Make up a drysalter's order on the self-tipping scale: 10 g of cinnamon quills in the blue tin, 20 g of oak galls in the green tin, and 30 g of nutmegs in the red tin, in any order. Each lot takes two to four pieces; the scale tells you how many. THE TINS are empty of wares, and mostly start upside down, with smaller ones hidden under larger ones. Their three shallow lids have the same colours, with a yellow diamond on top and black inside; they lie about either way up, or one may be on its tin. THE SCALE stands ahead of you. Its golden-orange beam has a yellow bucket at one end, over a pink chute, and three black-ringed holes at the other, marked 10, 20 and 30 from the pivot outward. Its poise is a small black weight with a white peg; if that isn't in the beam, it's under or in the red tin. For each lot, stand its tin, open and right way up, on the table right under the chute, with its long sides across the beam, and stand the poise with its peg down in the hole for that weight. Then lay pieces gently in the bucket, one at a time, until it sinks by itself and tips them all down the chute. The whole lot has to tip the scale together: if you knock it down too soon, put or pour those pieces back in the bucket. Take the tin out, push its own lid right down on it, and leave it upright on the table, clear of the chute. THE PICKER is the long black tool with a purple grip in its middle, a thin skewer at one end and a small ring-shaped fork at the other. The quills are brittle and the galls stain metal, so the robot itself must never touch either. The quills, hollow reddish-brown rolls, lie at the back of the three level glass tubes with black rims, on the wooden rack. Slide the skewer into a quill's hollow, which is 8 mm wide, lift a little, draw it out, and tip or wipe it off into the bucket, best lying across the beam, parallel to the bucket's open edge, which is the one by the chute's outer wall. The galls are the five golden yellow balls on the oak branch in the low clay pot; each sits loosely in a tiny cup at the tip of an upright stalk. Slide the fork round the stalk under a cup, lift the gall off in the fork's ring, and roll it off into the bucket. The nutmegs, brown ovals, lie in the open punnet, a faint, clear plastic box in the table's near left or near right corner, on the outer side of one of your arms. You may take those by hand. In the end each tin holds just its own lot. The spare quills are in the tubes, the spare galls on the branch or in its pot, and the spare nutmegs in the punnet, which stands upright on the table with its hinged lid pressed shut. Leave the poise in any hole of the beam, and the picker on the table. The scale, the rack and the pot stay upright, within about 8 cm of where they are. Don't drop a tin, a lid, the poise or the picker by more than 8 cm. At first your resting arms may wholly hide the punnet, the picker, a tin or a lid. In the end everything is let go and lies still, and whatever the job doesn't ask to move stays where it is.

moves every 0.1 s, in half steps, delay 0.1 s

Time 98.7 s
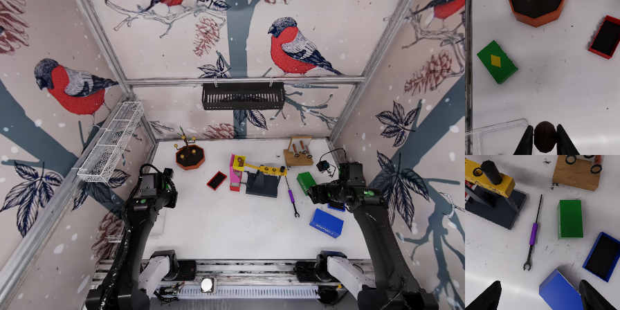C550 R581673345486582555597500525076 L434682350499583555598510485020

L619426556493486495500
L621426556495488495500
L625430559493490493500
L625442559491492493500
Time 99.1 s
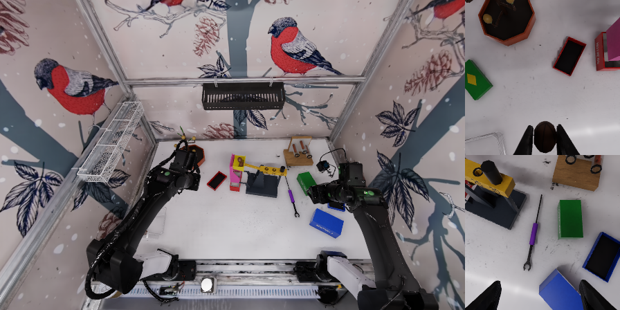C550 R581673345486582555597500525076 L458671360502587549598508483020

L625450559491494493500
L619462556491494493500
L614472553491494493500
L604488550493492495500
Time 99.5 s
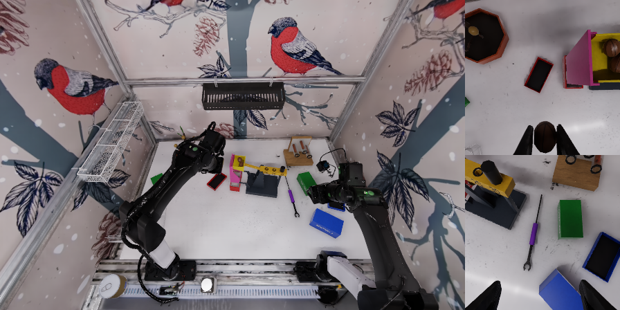C550 R581673345486582555597500525076 L481665372506589545598503481020

L598498547492492497500
L589508541494494497500
L581512538498494500500
L559510527500496498500
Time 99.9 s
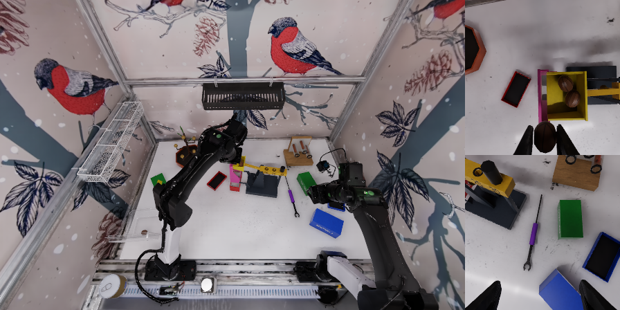C550 R581673345486582555597500525076 L498666381508590542598500482020

L543504521504496499500
L519498511
L507492507506496499500
L499492504
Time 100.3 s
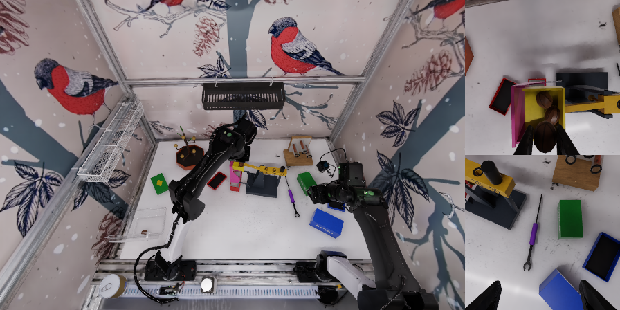C550 R581673345486582555597500525076 L503668384509590542598499482020

L499492504
L501490504
L501486504506498499500
L501486504506498499500
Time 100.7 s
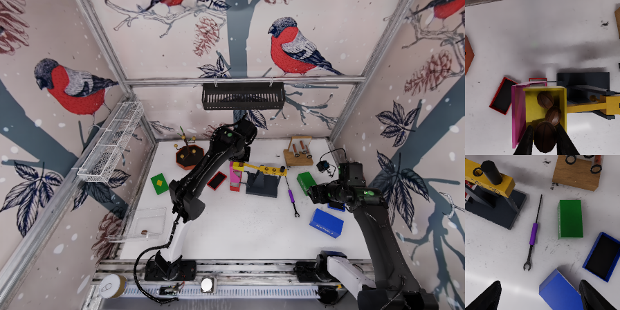C550 R581673345486582555597500525076 L503669384507590542598500482020

L504488503
L504488503
L502490502
L500490502
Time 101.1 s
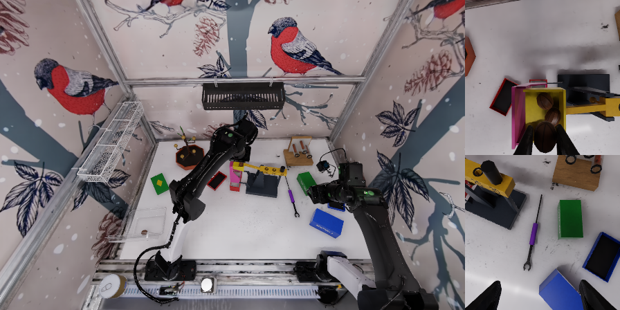C550 R581673345486582555597500525076 L504668384507590543599500483020

L500492500
L498492500
L498492500
L498492500
L498492500
L498492500
L498494500
L498496498
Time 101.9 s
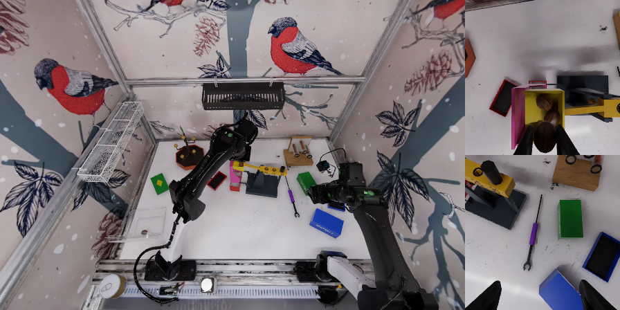C550 R581673345486582555597500525076 L504667384508589544599500483020

hold
hold
hold
L500504500
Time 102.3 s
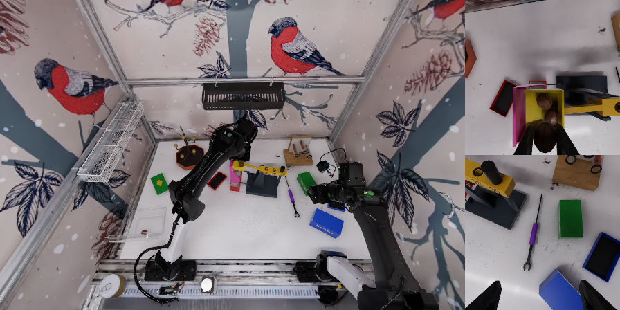C550 R581673345486582555597500525076 L504667384508589545599500483020

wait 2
L498506498496502501500
L497510495494502501500
L491526493486502502500
L488546486477502503500
L484560486471502504500
L481572489469502506500
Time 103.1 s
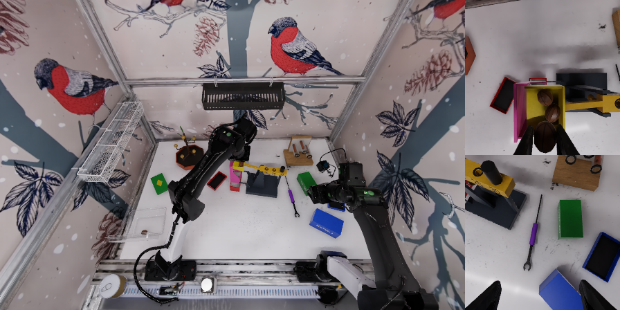C550 R581673345486582555597500525076 L502667383508591541599498483020

L487570494473502506500
L494570497477502507500
L502562498481502507500
L503554496485504508500
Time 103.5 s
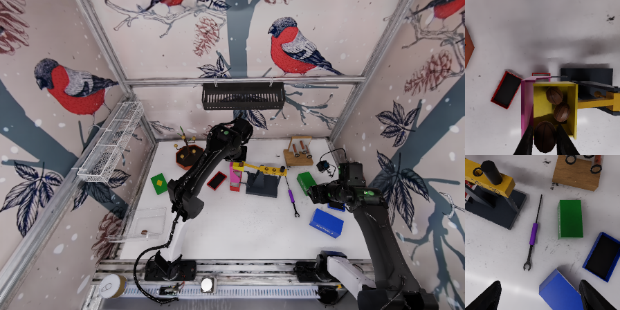C550 R581673345486582555597500525076 L500670383508593536599498484020

L502548498485504506514
L502542498487502504507
L504538501489502504500
L505536505493502505500
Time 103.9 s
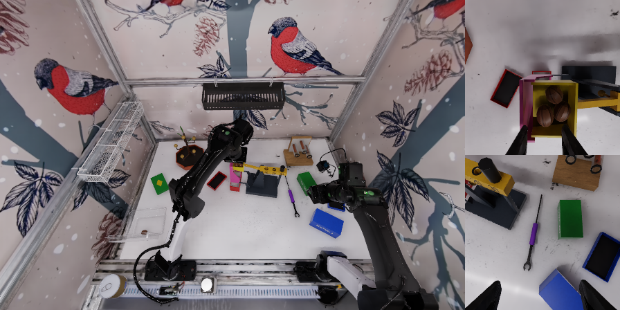C550 R581673345486582555597500525076 L500672383507594534599499484027

L511514508502500502500
L517490511514500500500
L521472511520500499500
L521456511525500498500
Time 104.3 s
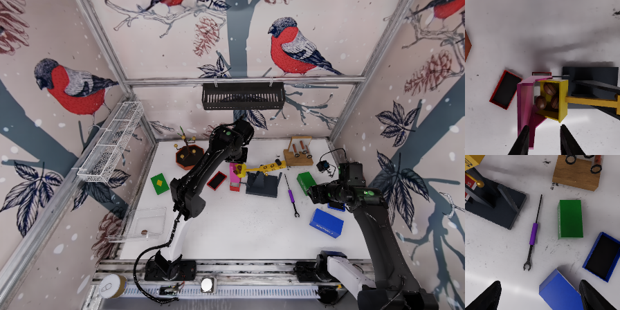C550 R581673345486582555597500525076 L501673384506593536599500484027

L518454503521502497500
L510458499515500496500
L504468501511500496500
L500476502508498497500
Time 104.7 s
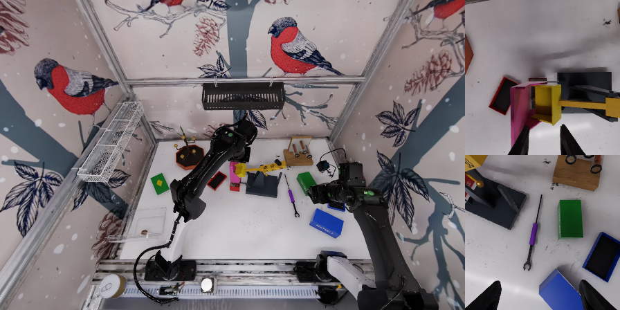C550 R581673345486582555597500525076 L503669384507591541598500483027

L500480500507498497500
L500484500506498499500
L500484500506498499500
L500486500
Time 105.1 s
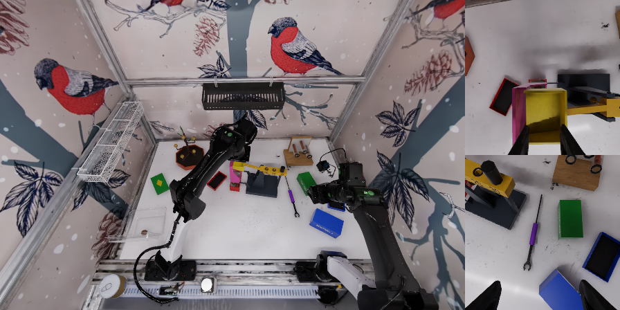C550 R581673345486582555597500525076 L503668384507590543599500483027

L502492498
hold
L500506500
L500508500
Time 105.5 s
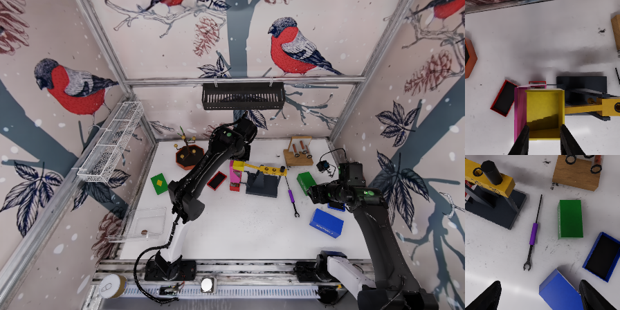C550 R581673345486582555597500525076 L503666384508589545599500483027

L500506500
L500504500
hold
hold
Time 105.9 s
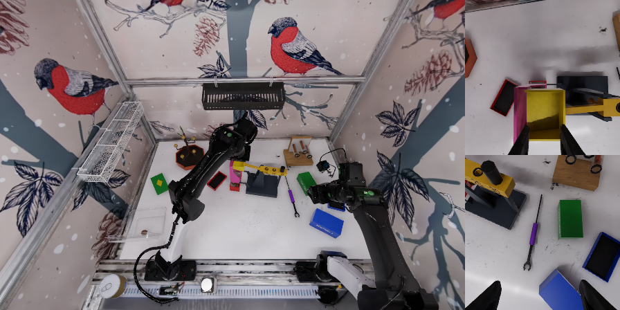C550 R581673345486582555597500525076 L503667384507589545599500484027

L496500501500496502500
L494498501502494502500
L503488490512486504500
L515480478519480505500
L538478461530482502540
L553474455539484498540
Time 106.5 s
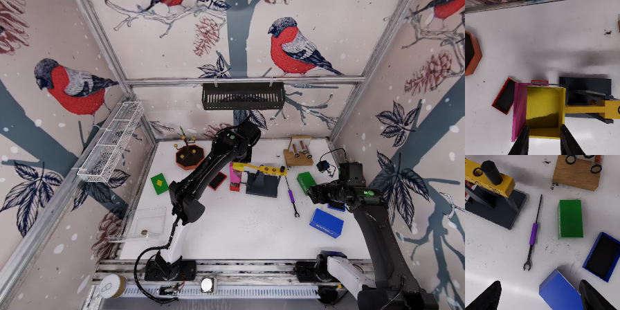C550 R581673345486582555597500525076 L506667380502587550599504489046

L547488458541490494521
L539500471542492490500
L522518485540494488500
L517524492539498483500
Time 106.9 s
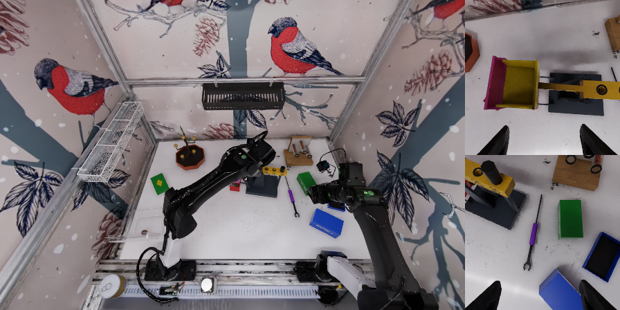C550 R581673345486582555597500525076 L513670369501578562599507489067

L508532499539500481500
L504532501541500480500
L501534504542502478500
L501538506541506480500
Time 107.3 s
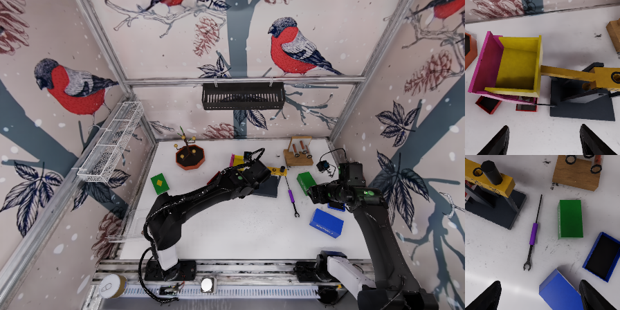C550 R581673345486582555597500525076 L509682365504569573599504490067

L494538515539506479500
L489536523539504481500
L490528525539504481500
L492524525539504481500
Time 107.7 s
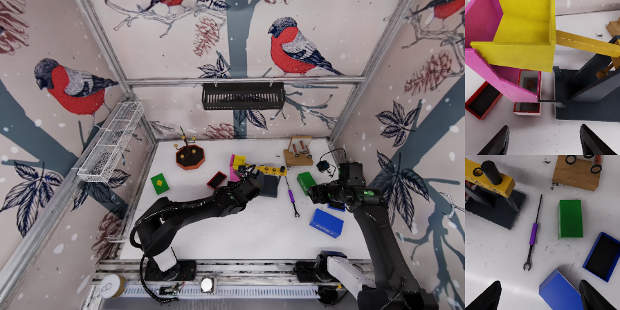C550 R581673345486582555597500525076 L505695364510558581599502487067

L492520525539504481500
L490518527539504481500
L491524523537504483500
L489536517532504487500
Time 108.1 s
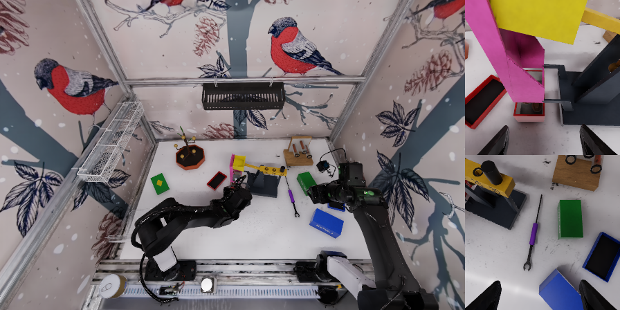C550 R581673345486582555597500525076 L501702365515545588599497484067

L485546506525504492500
L482550499521504495500
L484544496512502502500
L484540496503500507500
